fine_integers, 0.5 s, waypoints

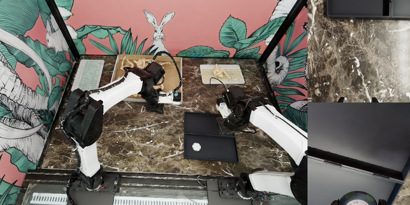R 223 -234 95, 12 3 -99, 24 -97 0, 38. L 298 38 118, -3 -41 -91, -100 3 2, 27. Camera -119 46 831, 54 3 -84, 5 -100 -1
22315,-23391,9527,-30992,-3783,-1968,3754,29787,3754,11827,19499,-20063,4037,2685

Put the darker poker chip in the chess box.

18013,-23908,7256,-30913,-3513,-2760,3262,29782,3746,11854,19521,-20050,4015,2726
